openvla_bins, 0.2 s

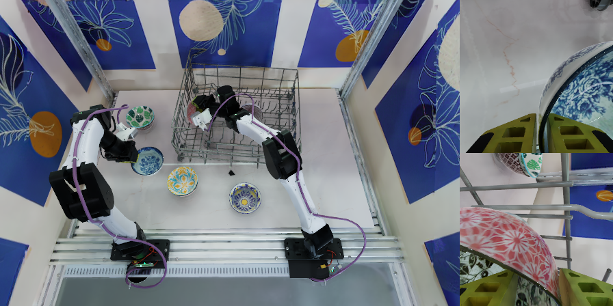R -145 -198 1061, -85 -22 48, -24 -65 -72, 30. L -354 27 927, 26 47 84, 96 -6 -27, 5. Camera 960, -1 -51 -86

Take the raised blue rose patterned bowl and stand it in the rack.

135 126 120 121 130 129 82 139 109 99 157 112 156 0
